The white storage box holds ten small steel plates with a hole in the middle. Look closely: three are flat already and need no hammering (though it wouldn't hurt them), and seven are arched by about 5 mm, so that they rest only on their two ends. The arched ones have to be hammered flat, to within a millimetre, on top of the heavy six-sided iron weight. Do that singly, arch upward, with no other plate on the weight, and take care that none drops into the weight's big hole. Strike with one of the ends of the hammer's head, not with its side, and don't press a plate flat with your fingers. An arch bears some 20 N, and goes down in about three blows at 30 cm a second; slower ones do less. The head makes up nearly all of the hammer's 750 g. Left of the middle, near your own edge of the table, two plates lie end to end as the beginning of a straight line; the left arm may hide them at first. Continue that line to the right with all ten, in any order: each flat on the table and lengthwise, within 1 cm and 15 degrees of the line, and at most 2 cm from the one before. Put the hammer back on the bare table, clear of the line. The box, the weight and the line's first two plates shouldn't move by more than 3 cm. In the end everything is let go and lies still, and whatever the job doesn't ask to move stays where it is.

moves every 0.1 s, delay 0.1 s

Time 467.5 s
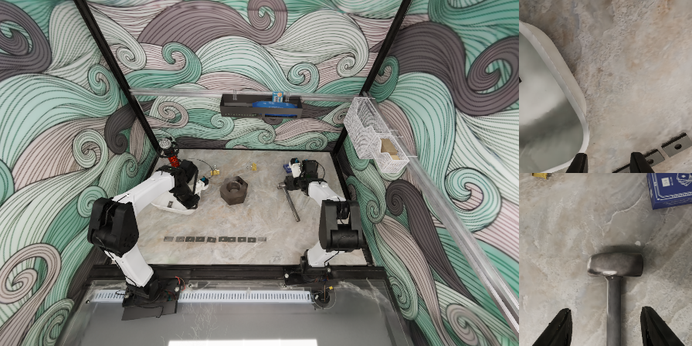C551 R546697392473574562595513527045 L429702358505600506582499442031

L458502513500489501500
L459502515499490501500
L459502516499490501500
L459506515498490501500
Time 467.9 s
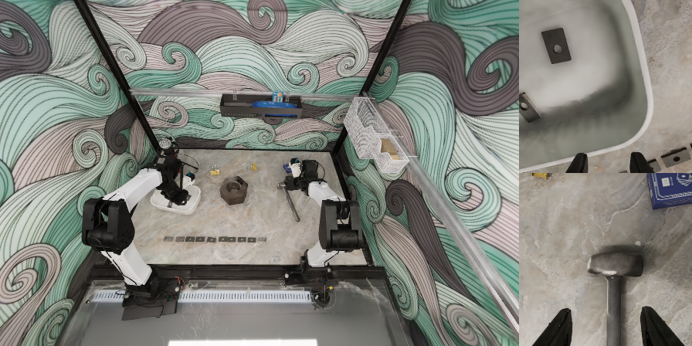C551 R546697392473574562595513527045 L415700363504600509589500454031

L459508512497489501500
L459508512496489501500
L459510512497488501500
L460514512497488501500
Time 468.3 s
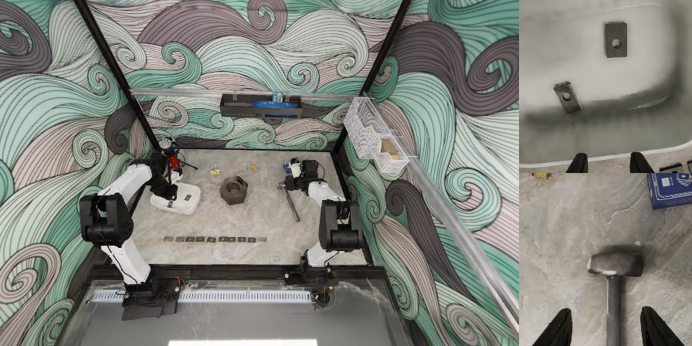C551 R546697392473574562595513527045 L402700368503600509594500467031

L470525507496488501500
L481531505497488501500
L489533503497489501500
L493526501498492501500
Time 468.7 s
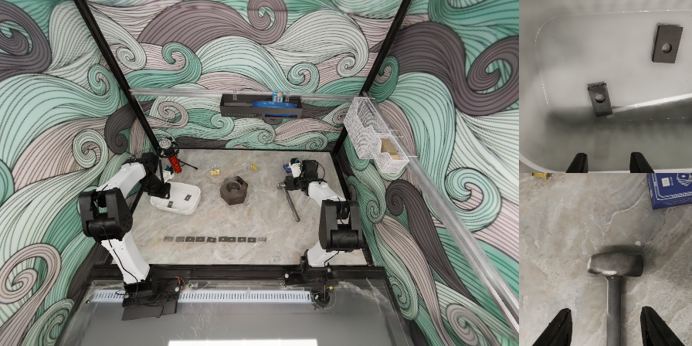C551 R546697392473574562595513527045 L395705370503600508597499477031

L494526500498494501500
L494525499498495502500
L494526498497495502500
L494526498497495502500
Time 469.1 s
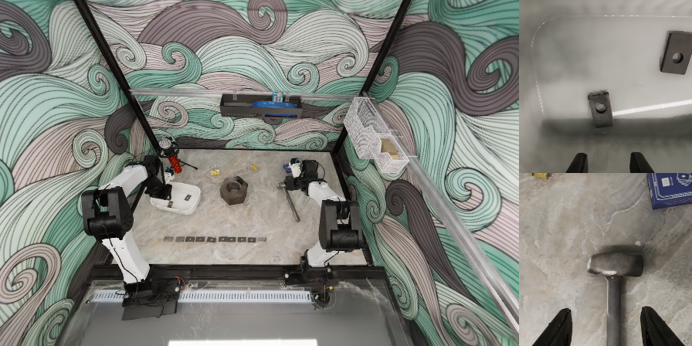C551 R546697392473574562595513527045 L395709371502600509598499481031

L495524498497496501500
L495524497497496501500
L495523497497496501500
L495523496497497501500
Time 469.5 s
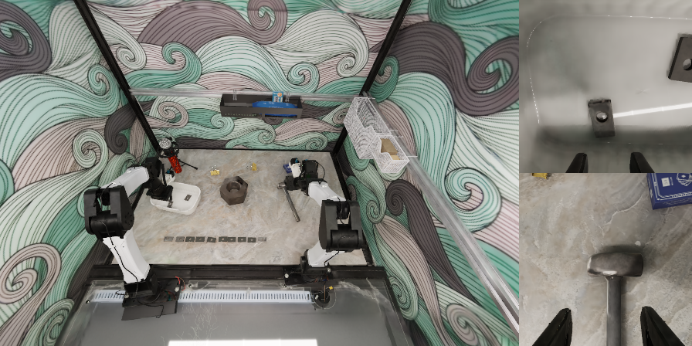C551 R546697392473574562595513527045 L395713371502600509599499483031

L496520496497497501500
L495517495497497502500
L495515496497498502500
L495514495497498501500
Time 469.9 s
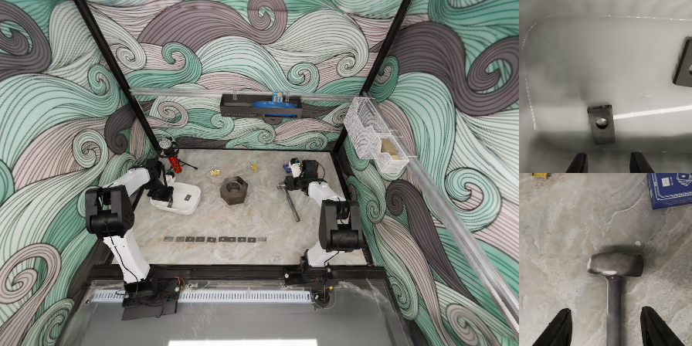C551 R546697392473574562595513527045 L395714371502600509599499484031

L496514495496498501500
L496514494496498501500
L496512494496498501500
L497508496
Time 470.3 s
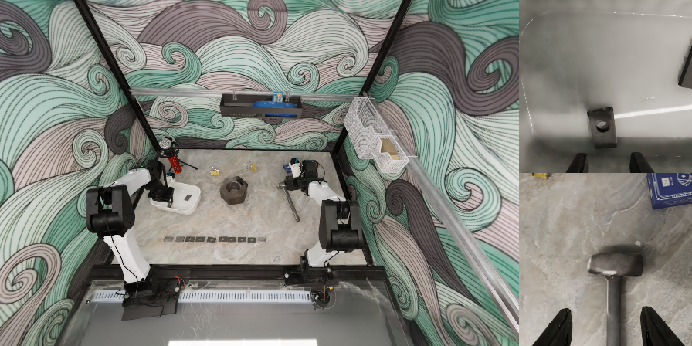C551 R546697392473574562595513527045 L395717370502600506599499485031

L497502499
hold
hold
hold
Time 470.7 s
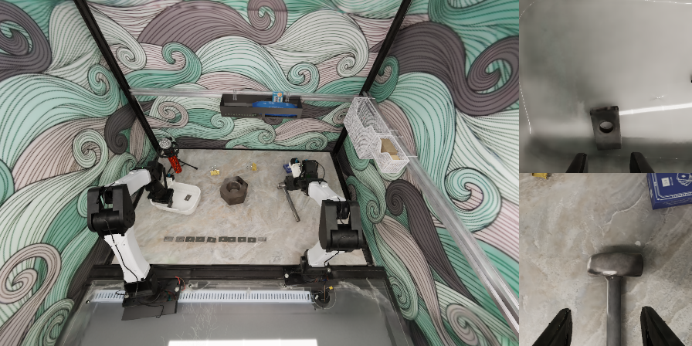C551 R546697392473574562595513527045 L394718370501600506599500486031

hold
L500505502
L500510504
L500513505
L499512504
L499508504501501500500
L500507502
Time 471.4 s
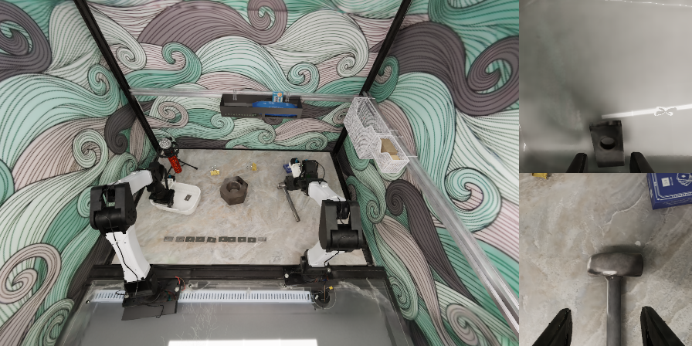C551 R546697392473574562595513527045 L394721371501600505599500486031

L500509501
L500511499
L500510500
L500507500
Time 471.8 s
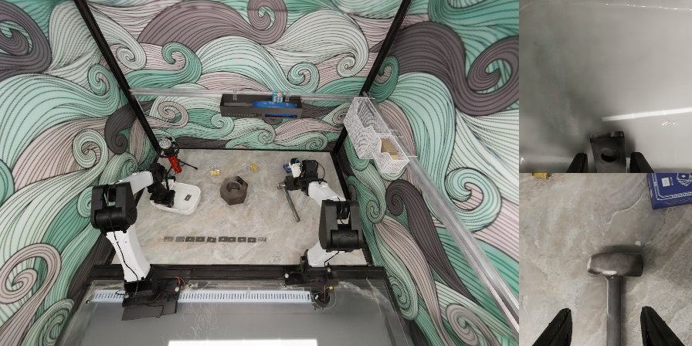C551 R546697392473574562595513527045 L394724371501600506599500486031

L500504500
hold
hold
L500502499
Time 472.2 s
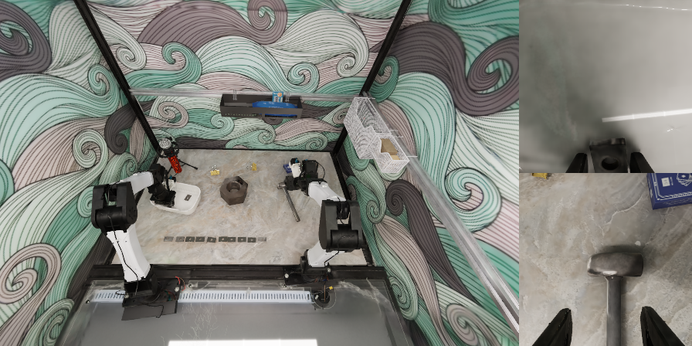C551 R546697392473574562595513527045 L394724372501600506599500486031

L500502499
hold
L500501499
L500502498
L500502498500500500482
L500502498500500500482
L501501498500501500490
L501501497499501500493
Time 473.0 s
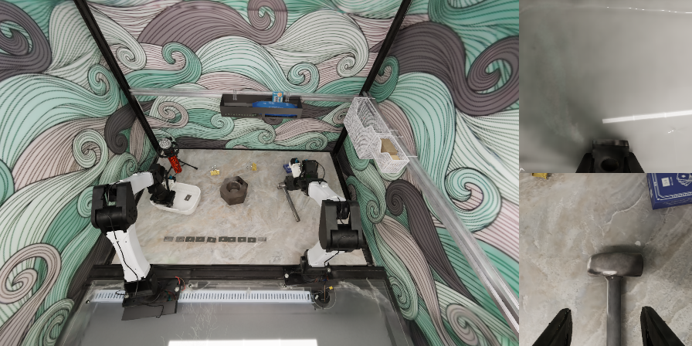C551 R546697392473574562595513527045 L393724372501600507599500486021

L501502497499501500493
L501502497499501500493
L501480497
L501458497
L502437497500504500490
L501419502503508500490
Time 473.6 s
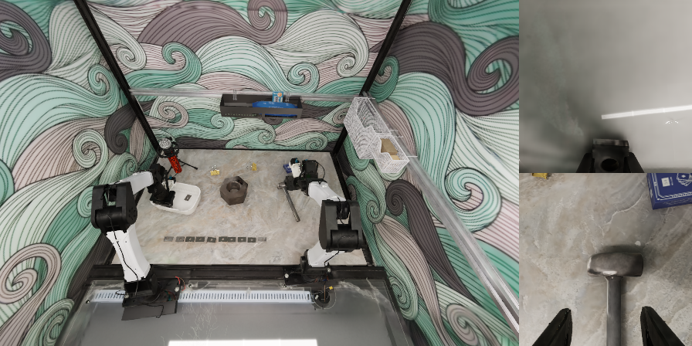C551 R546697392473574562595513527045 L393721371501600503599499486020

L513425499505513500490
L525441490504516499490
L538466481501517498490
L547481480500518498490
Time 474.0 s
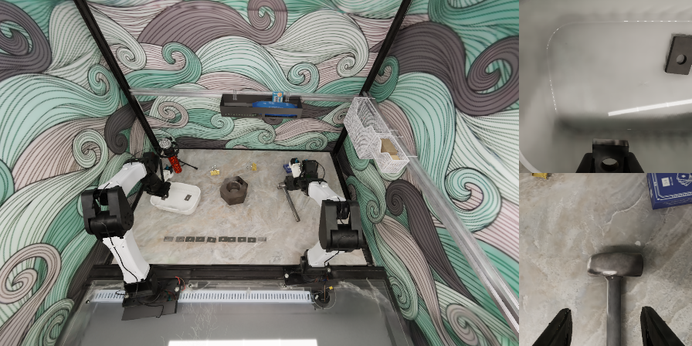C551 R546697392473574562595513527045 L396704371501600508597502475020

L551488481501517498490
L550489484503516497490
L548486487505514497490
L547485490507514497490
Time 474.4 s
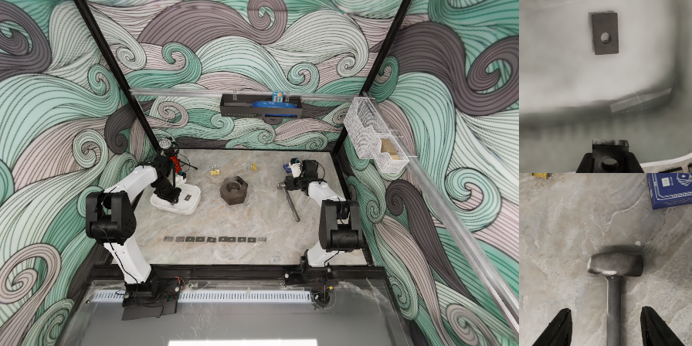C551 R546697392473574562595513527045 L411705364502600504591500459020

L548485492507514497490
L549486492507513496490
L549487491507513496490
L548488490506513496490
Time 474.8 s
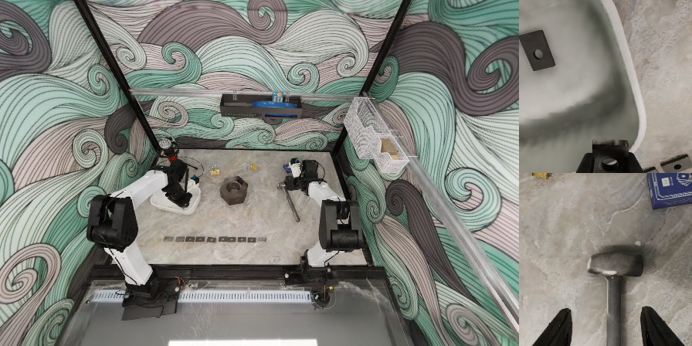C551 R546697392473574562595513527045 L425706359503600505584500445020

L548487490506512495490
L548487491506512495490
L548487489506511495490
L549487489506511495490
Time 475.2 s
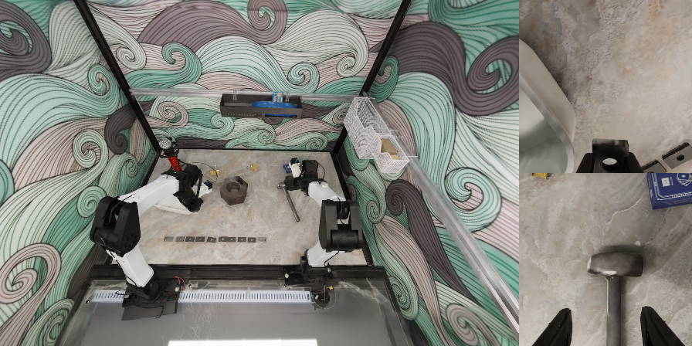C551 R546697392473574562595513527045 L438707355505600506574501433020

L549487489506511495490
L549487489505511495490
L548488488505511495490
L548489488504511495490
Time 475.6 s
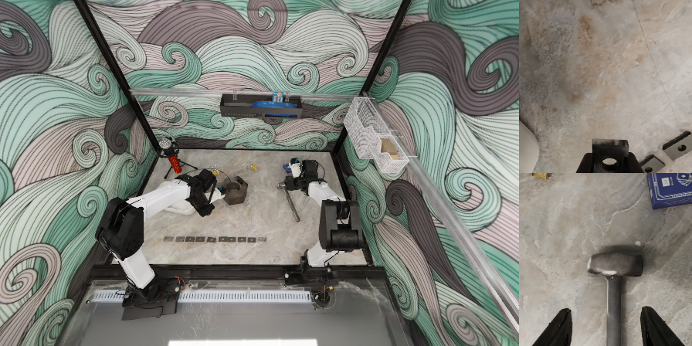C551 R546697392473574562595513527045 L452707350507599508564501423020

L549490489504511495490
L550491490504511495490
L551491492504511495490
L552491492504511495490
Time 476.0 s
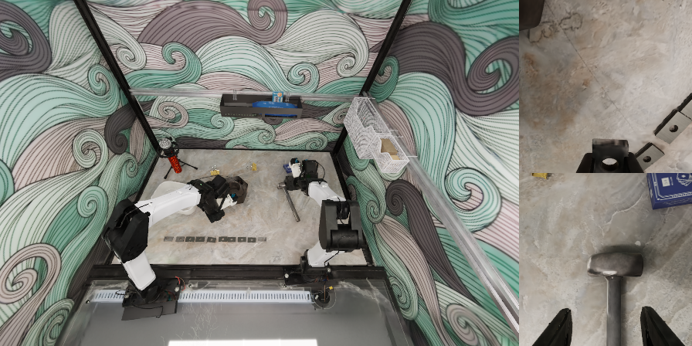C551 R546697392473574562595513527045 L465707344509599508553502415020

L552491492504511495490
L552491491504511495490
L551491491503511496490
L551491490503511496490
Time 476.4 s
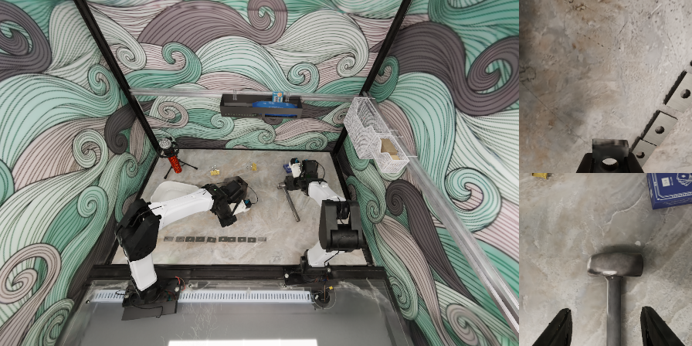C551 R546697392473574562595513527045 L479708340512599508541502409020

L551491490503512496490
L549492488503512496490
L549492487503513496490
L549492486503513497490
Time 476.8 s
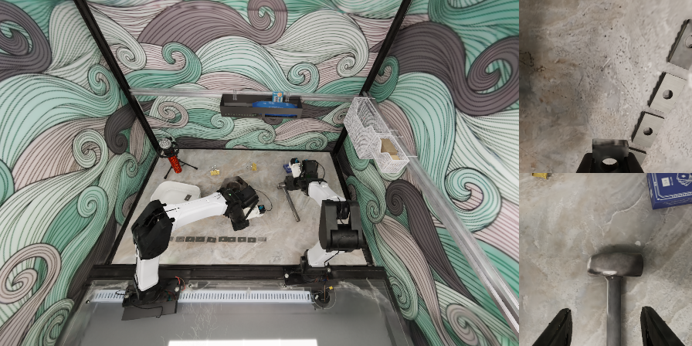C551 R546697392473574562595513527045 L493709337515599508529503404020

L550492486503514497490
L549492486503514497490
L547492485503514498490
L546492484502514498504
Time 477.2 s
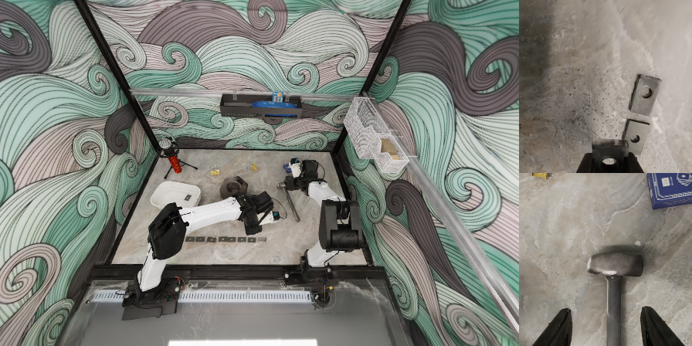C551 R546697392473574562595513527045 L508710333518598508516505401020

L545495484502515498490
L544498483502516498493
L534508486500512502493
L524514488498509506493
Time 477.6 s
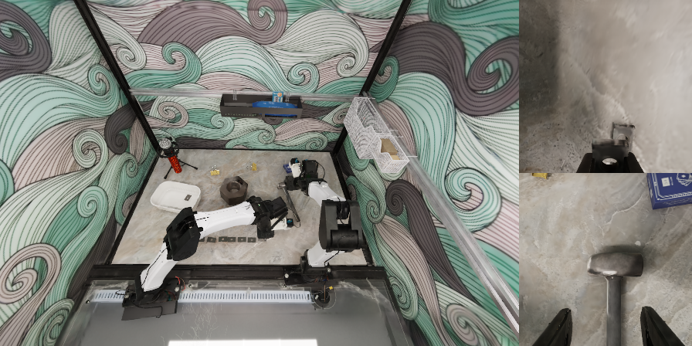C551 R546697392473574562595513527045 L521712329519598507503507400020

L515516490496506508490
L506514492496504508490
L502509492497503506490
L501503492497502505490
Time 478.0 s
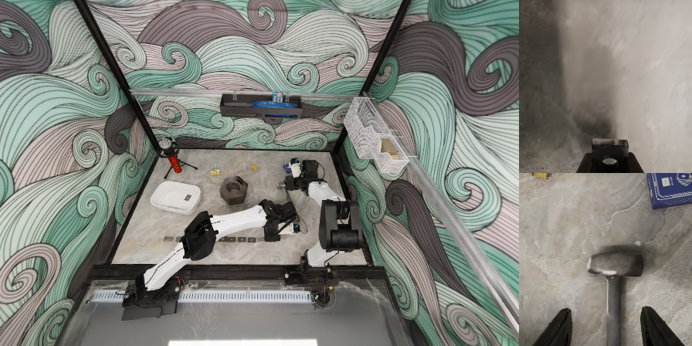C551 R546697392473574562595513527045 L524721328511599503500503400020

L503498493498502502504
L505497494499502502500
L504499493499502502490
L505501494499502502490
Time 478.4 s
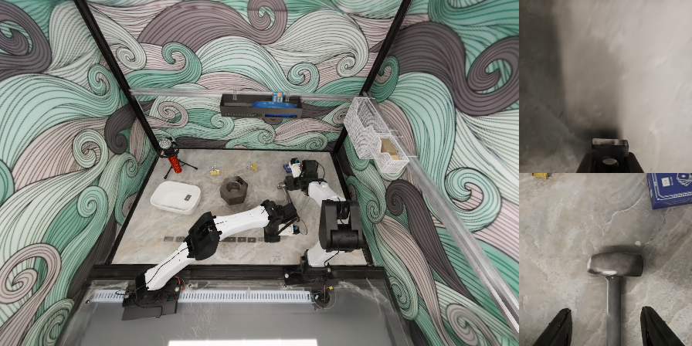C551 R546697392473574562595513527045 L524722329508600502500502400020

L504502493499502502490
L503502493499502502490
L504498493
L505495494
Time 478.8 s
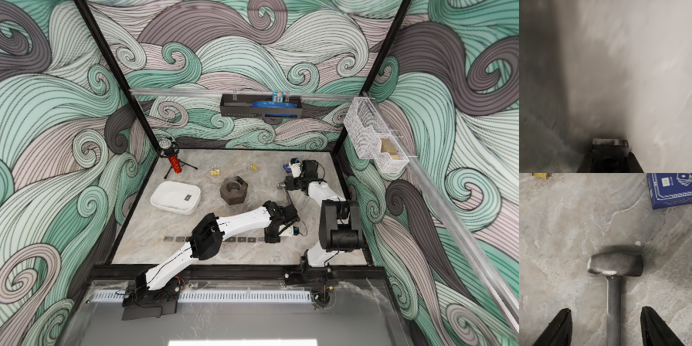C551 R546697392473574562595513527045 L524725328506600500500500400020

L505494494
L505494494
L505495494
L505494494
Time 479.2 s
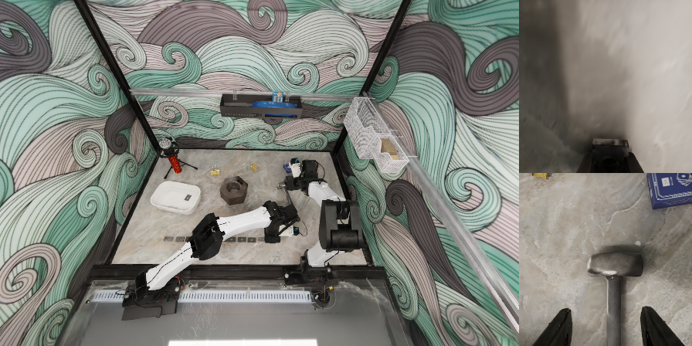C551 R546697392473574562595513527045 L524725328505600500499500400020

L504495494
L503496496
L501498499
hold
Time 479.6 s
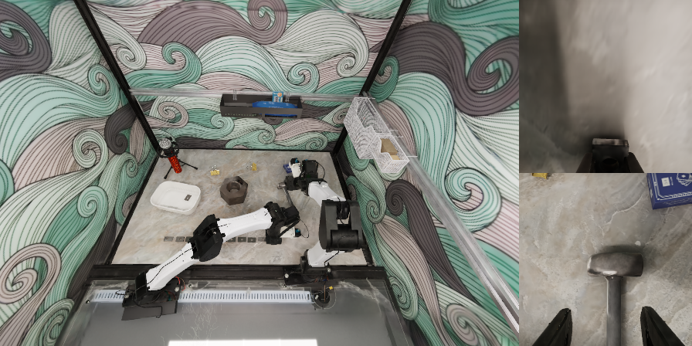C551 R546697392473574562595513527045 L525724326506600500498500400020

hold
hold
hold
L500501501500500500515
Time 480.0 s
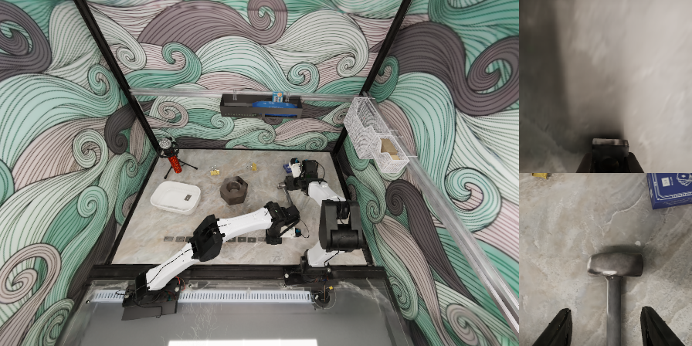C551 R546697392473574562595513527045 L525724327506600500497500400020

L499501501500500500515
L500500501500500500512
hold
hold
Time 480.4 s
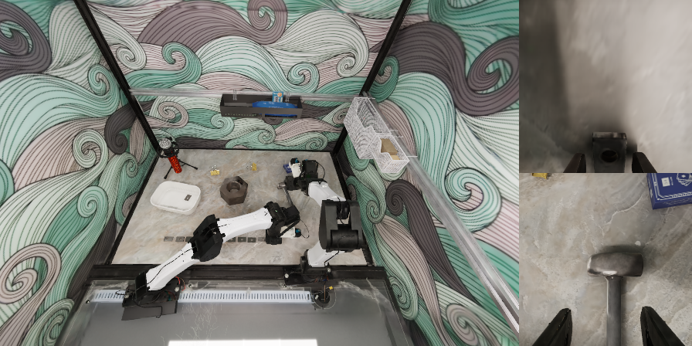C551 R546697392473574562595513527045 L525724327506600500497500400034

hold
L495484502501499496500
L491467504503497492500
L481461508504494491500
